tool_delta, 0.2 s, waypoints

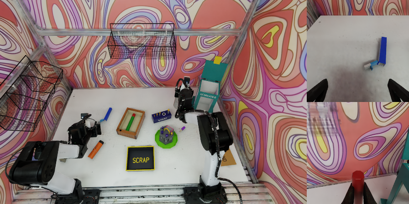R 192 658 688, 16 2 99, 99 1 -16, 15. L -375 805 490, -9 46 88, 100 4 8, 90. Camera 874, 0 77 64, 100 0 0

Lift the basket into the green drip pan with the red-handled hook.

R481501497501500500485
